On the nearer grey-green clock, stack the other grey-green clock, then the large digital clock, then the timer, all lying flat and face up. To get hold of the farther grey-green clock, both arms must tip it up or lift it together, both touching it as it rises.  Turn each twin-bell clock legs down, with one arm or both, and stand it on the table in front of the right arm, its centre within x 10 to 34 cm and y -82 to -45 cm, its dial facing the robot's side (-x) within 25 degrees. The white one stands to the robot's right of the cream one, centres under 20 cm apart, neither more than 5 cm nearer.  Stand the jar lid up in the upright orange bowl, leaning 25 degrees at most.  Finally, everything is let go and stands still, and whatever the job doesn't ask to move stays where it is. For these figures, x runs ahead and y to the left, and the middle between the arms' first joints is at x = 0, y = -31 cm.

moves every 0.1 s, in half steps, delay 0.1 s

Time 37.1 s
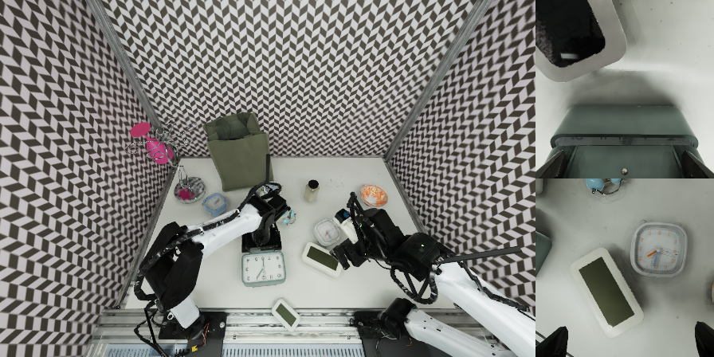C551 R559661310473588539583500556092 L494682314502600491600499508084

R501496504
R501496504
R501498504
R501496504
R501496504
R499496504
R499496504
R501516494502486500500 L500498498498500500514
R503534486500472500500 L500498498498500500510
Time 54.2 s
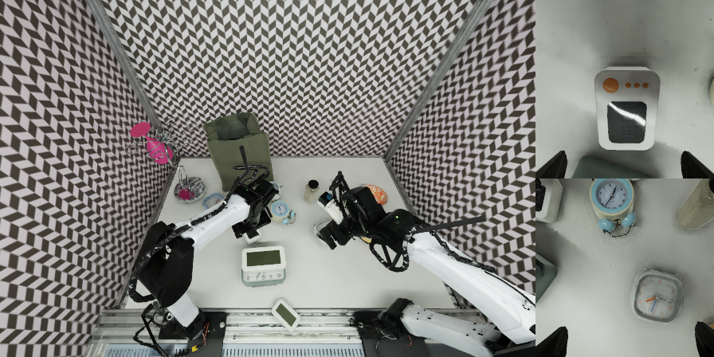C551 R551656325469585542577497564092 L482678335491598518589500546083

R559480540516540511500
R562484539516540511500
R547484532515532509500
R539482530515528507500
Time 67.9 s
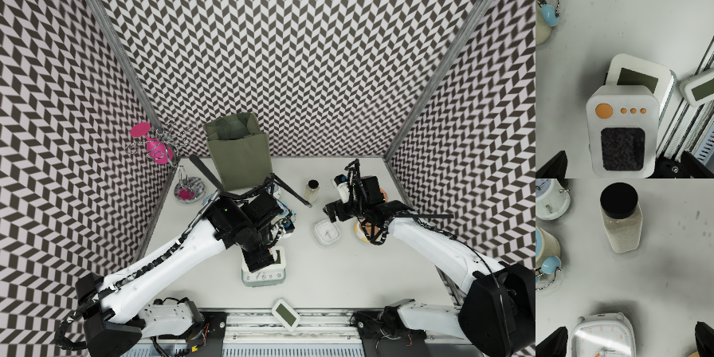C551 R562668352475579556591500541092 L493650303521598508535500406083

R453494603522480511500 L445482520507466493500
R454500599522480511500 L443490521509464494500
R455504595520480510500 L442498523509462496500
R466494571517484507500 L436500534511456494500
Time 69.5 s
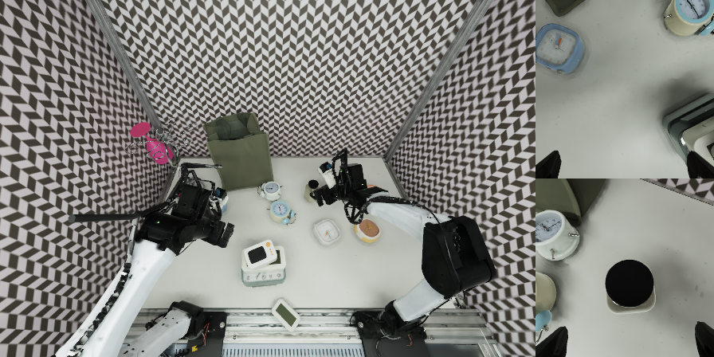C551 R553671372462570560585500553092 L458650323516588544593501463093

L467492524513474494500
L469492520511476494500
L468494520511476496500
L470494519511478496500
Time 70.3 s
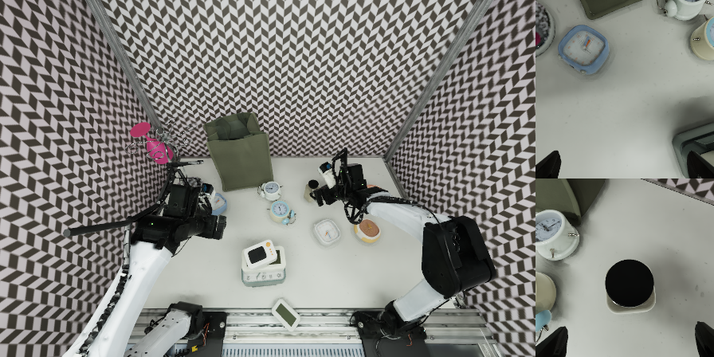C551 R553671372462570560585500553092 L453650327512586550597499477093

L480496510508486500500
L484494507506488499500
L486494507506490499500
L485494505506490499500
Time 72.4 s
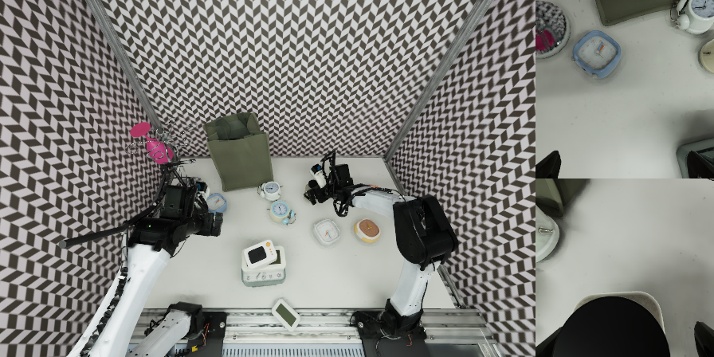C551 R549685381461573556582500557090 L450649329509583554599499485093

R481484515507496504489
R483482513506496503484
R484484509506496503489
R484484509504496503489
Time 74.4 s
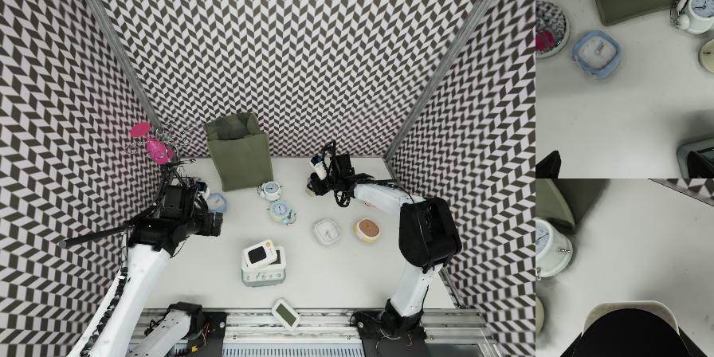C551 R548675383461574554582501557052 L450649329509583554599499485093

R489446506511496504490
R488446508511496504490
R490452508511498504490
R493470505507498504490
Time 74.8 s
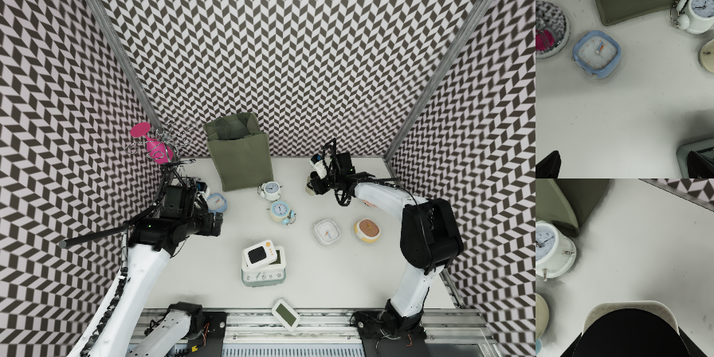C551 R547671383460573556582500558052 L450649329509583554599499485093

R498492500
R498508500
R500512500
R500510502
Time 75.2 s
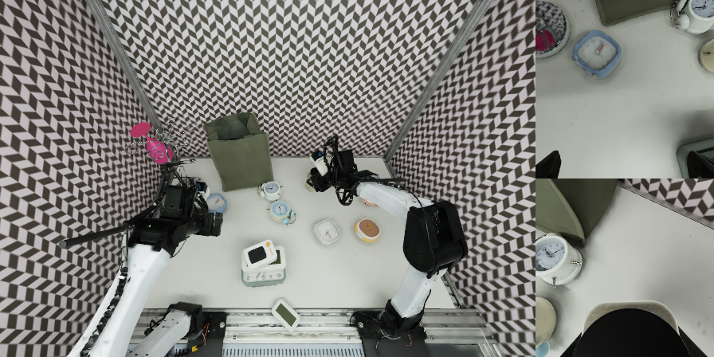C551 R547667383459571557581500558052 L450649329509583554599499485093

R500510502
R500510502
R500510502
R500510502
R500510502
R500510502
R531508498
R560506494
R584506490500502500490
R603504486
R600490481502504498490
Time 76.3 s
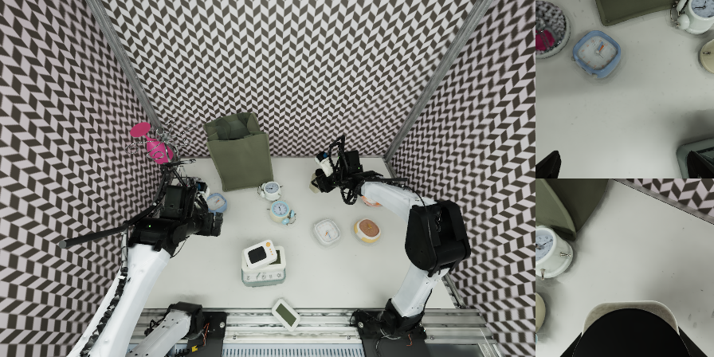C551 R557671383460573556582501557052 L450649329509583554599499485093

R588472479
R584468476506498501490
R585476472
R588486468
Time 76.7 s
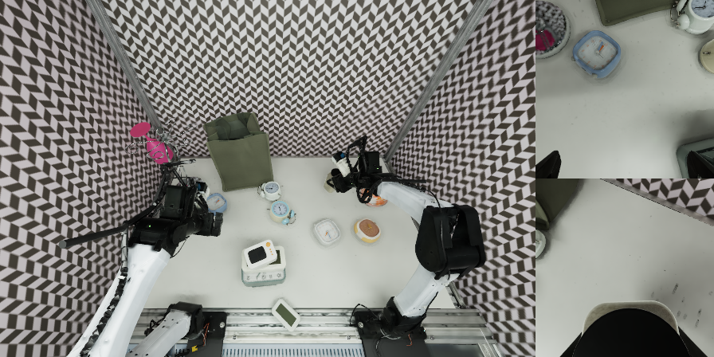C551 R570669384462571560584499555052 L450649329509583554599499485093

R587494464496498501490
R583496461
R579492461
R579490461496496501490
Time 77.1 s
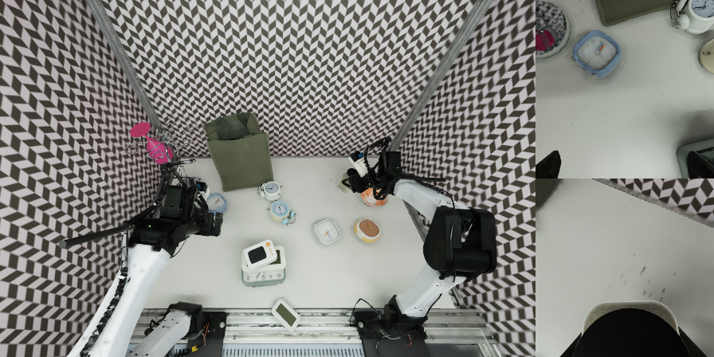C551 R587668382463571560585499553052 L450649329509583554599499485093

R579488462
R576482466
R575480472500496502490
R574484476
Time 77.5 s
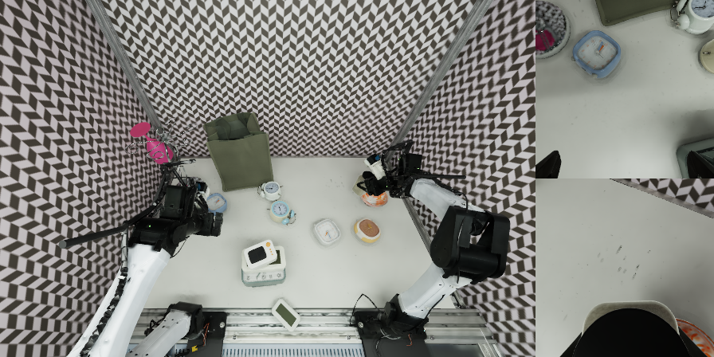C551 R600668379464571560585499552052 L450649329509583554599499485093

R560494475499496504490
R545516476495494505490
R531534478493494507490
R516536481490494508490
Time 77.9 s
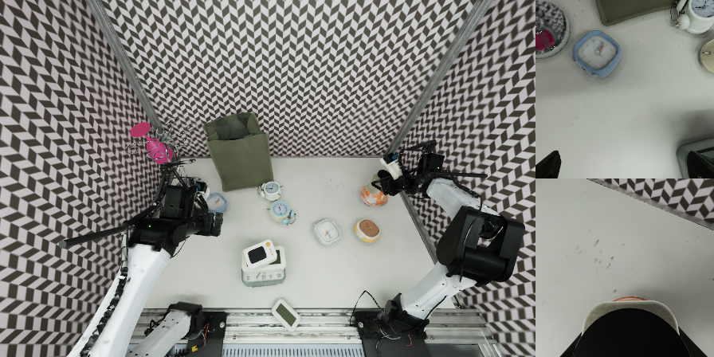C551 R613666378466570563586495551052 L450649329509583554599499485093

R503538482492496509490
R495534483494496509490
R495530483495496507490
R495538483495498507490
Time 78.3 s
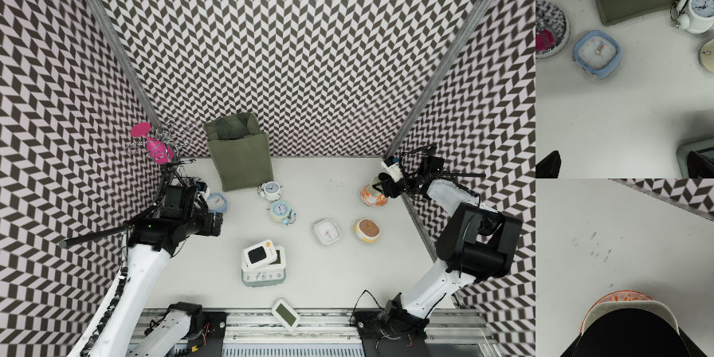C551 R614669378465570562585496552052 L450649329509583554599499485093

R496542481492498509490
R496540481492498509490
R495538483492500509490
R495536483495500507490
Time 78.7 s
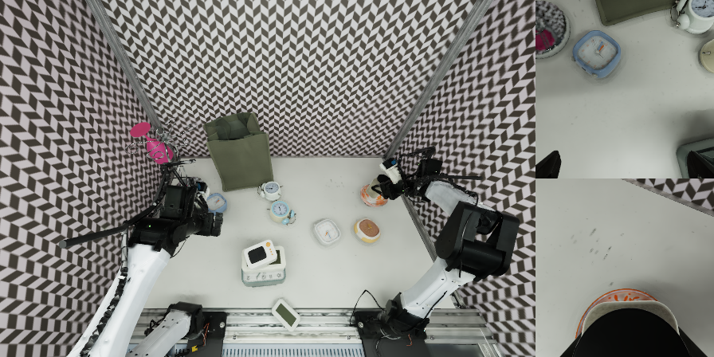C551 R614672378465570562585496553052 L450649329509583554599499485093

R495536483495500507490
R495538483493500507490
R495532483492500509490
R495528483492500509490
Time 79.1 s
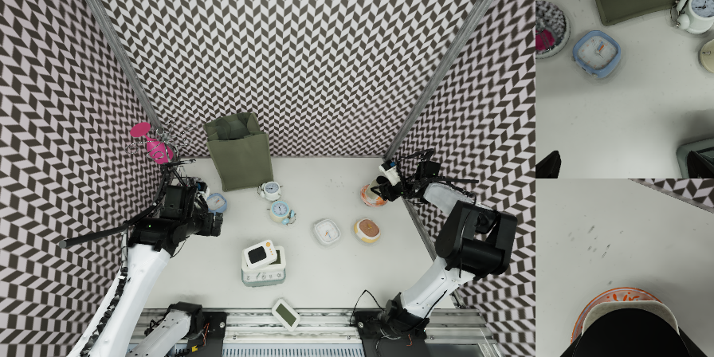C551 R614675378465570562585496553052 L450649329509583554599499485093

R494524480492500509490
R494524480492500509490
R494524480492500509490
R494522480492500509490
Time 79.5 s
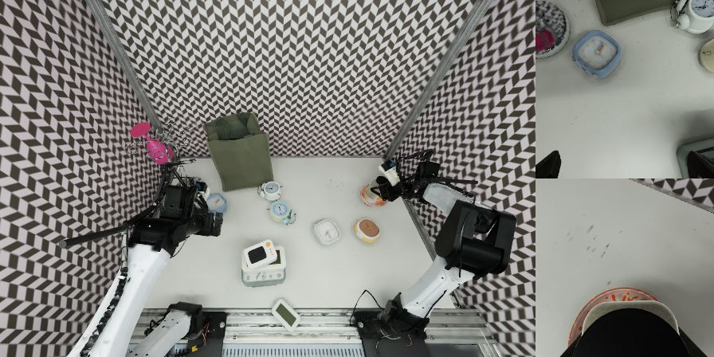C551 R614675378465570562585496553052 L450649329509583554599499485093

R493520482493500507490
R496512487493500505490
R498506491
R497504493
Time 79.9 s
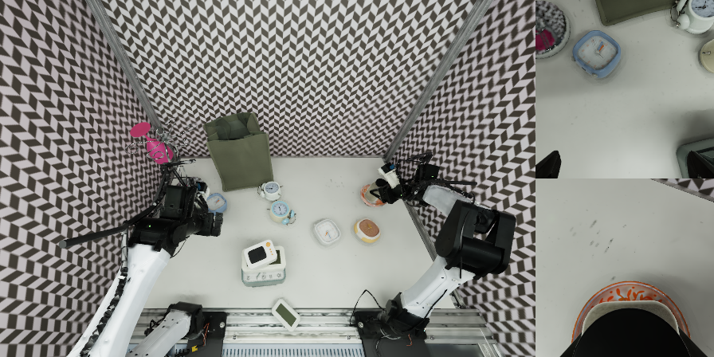C551 R614677376463570561585499553052 L450649329509583554599499485093

R497504495
R497504495
R496504497
R496502497
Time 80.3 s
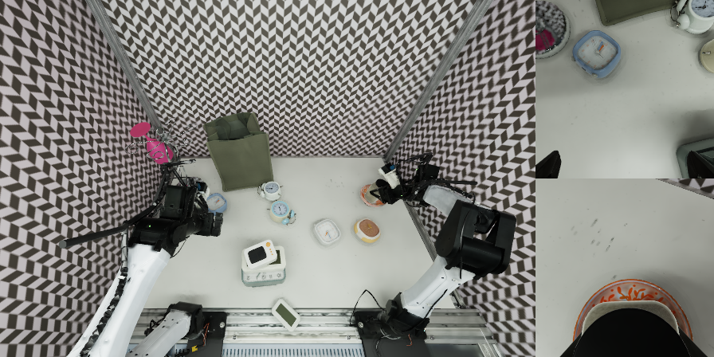C551 R614678376463571560585500553052 L450649329509583554599499485093

hold
hold
R500502498500500500507
hold
R500502498500500500514
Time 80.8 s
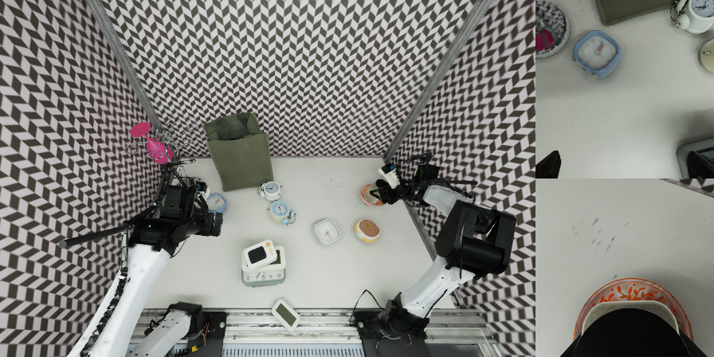C551 R614678376463571560585500553052 L450649329509583554599499485093

hold
hold
R502500500500500500495
R502500500500500498527
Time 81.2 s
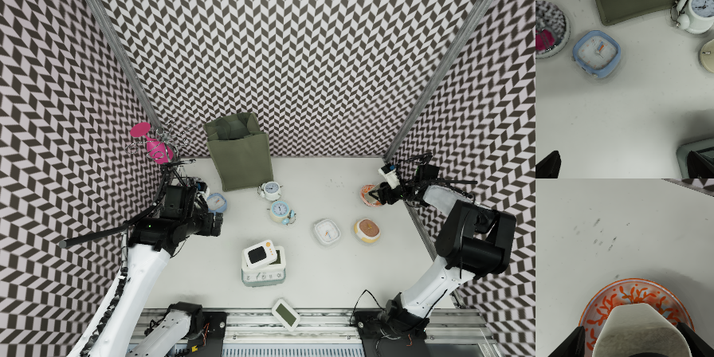C551 R613678375462570560585501553063 L450649329509583554599499485093

R502500500500500498529
R502500502500500498517
hold
R513482486
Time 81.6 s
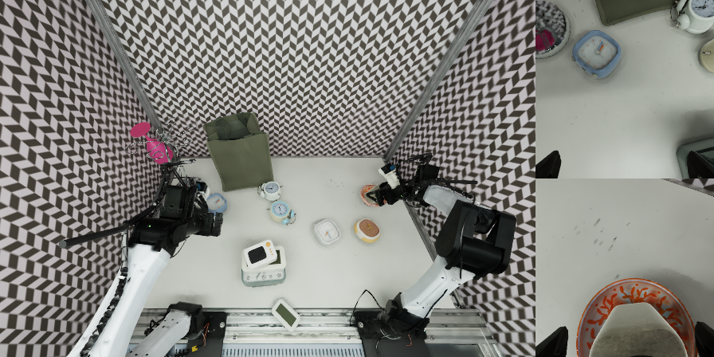C551 R613678375462570560585501553092 L450649329509583554599499485093

R522462470
R532436451
R535406438
R512390439507496497500
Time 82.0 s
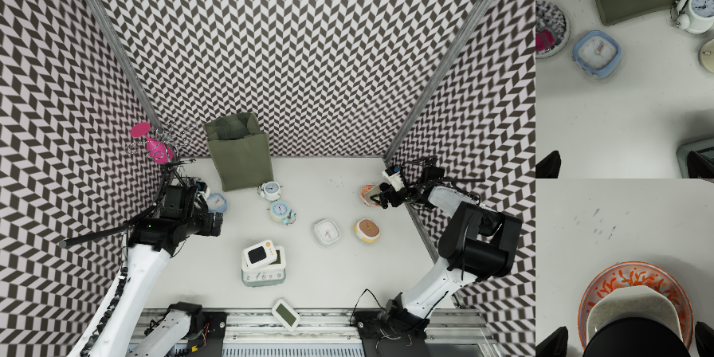C551 R617677370462572558585503552092 L450649329509583554599499485093

R487390442505492495500
R450420455501490496500
R421448466497488495500
R415470477496488497500
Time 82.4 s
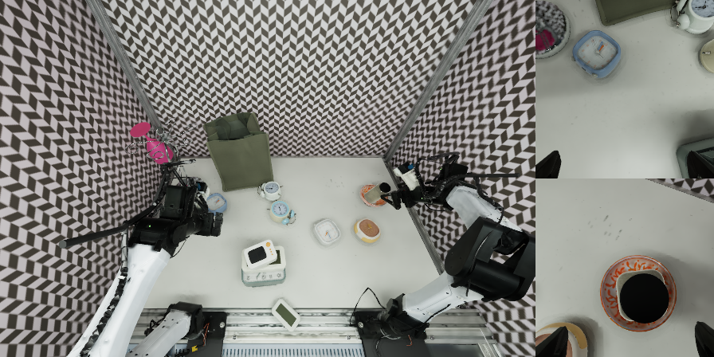C551 R617663363463572559584500554092 L450649329509583554599499485093

R410486478493492495500
R419496478491496494500
R418496482491500492500
R445492487495502493500
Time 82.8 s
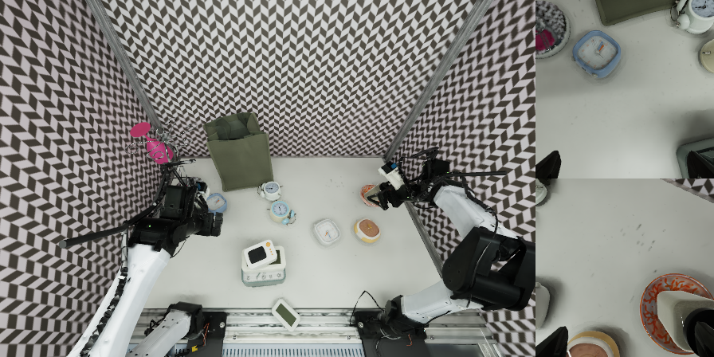C551 R601661361458574553579501562092 L450649329509583554599499485093

R447494492497504493500
R444496493498504491500
R428498492498502491500
R445492497500502492500
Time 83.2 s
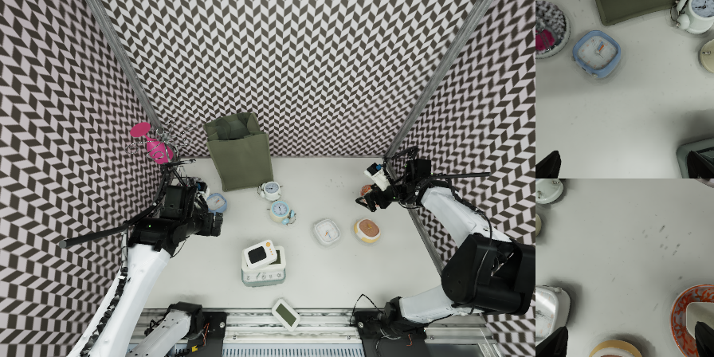C551 R589662359457577548576502564092 L450649329509583554599499485093

R449492500502504492500
R447496502502504490500
R431500499502502490500
R447496500504504493500
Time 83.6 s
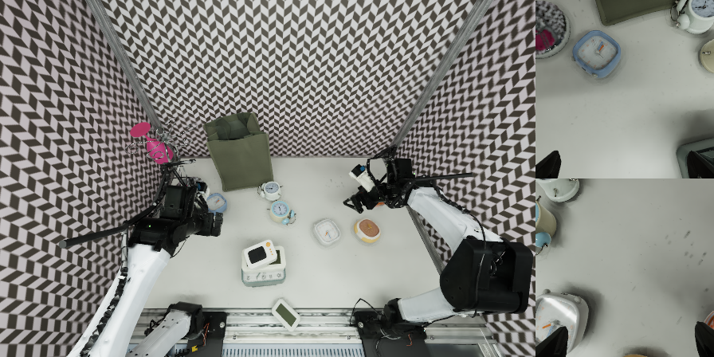C551 R578664358457579544574503568092 L450649329509583554599499485093

R451496503504506493500
R448496504504506493500
R430500503504504493500
R446498504503502494500
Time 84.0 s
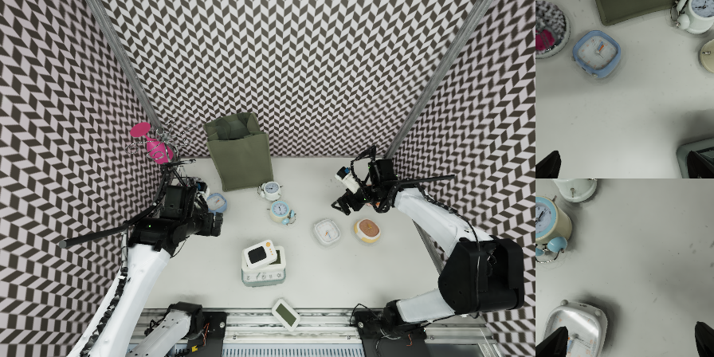C551 R567665357458581541571502570092 L450649329509583554599499485093

R449504508503504494500
R445510510502506492500
R429516510500504492500
R442506513503504494500
